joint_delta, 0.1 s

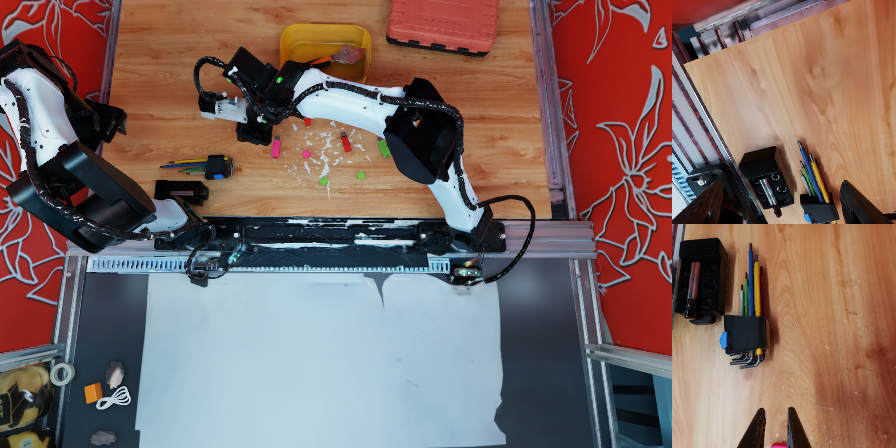R joints 61 126 103 -35 -19 -21, 215 195 96, -5 58 -81, 100 -3 -8, 14. L joints 39 78 64 -74 -7 -33, 165 453 139, -4 10 -99, 95 -32 -7, 78. Camera -131 -15 843, 19 0 -98, 1 -100 0

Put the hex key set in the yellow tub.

R576549586503561526543 L504511516501520545501
